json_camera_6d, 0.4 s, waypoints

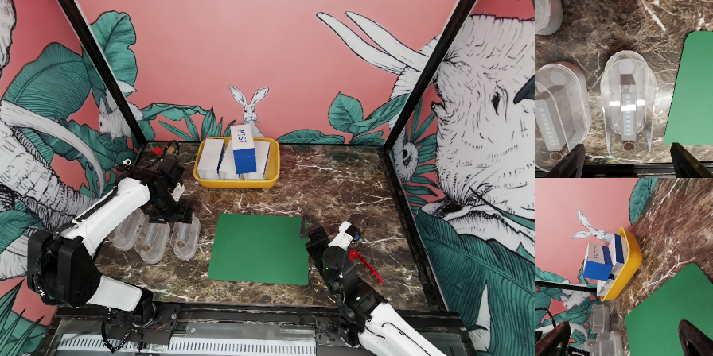R 129 150 758, -23 -59 77, 40 67 63, 94. L -291 138 824, 2 55 83, 100 1 -3, 79. Camera 878, 0 -60 -80
{"right": {"position": [0.129, 0.150, 0.758], "rotation": [0.889, -0.449, -0.084, 0.397, 0.667, 0.630], "gripper": 0.094}, "left": {"position": [-0.291, 0.138, 0.824], "rotation": [0.025, -0.834, 0.552, 1.000, 0.011, -0.029], "gripper": 0.079}}

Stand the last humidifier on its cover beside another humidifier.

{"right": {"position": [0.129, 0.150, 0.758], "rotation": [0.889, -0.450, -0.084, 0.397, 0.667, 0.630], "gripper": 0.094}, "left": {"position": [-0.289, 0.129, 0.822], "rotation": [0.025, -0.850, 0.526, 0.999, 0.005, -0.039], "gripper": 0.080}}
